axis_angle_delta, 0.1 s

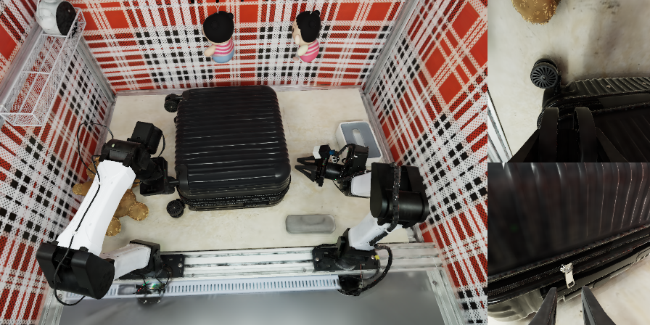R 298 -188 109, 38 91 -15, 92 -39 -3, 26. L 205 249 183, 17 -8 -98, 98 8 16, 45. Camera -166 17 930, 50 -1 -86, -4 -100 -1

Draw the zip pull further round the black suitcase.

right position: 0.0 0.0 0.0; gripper: 2.7
left gripper: 0.0
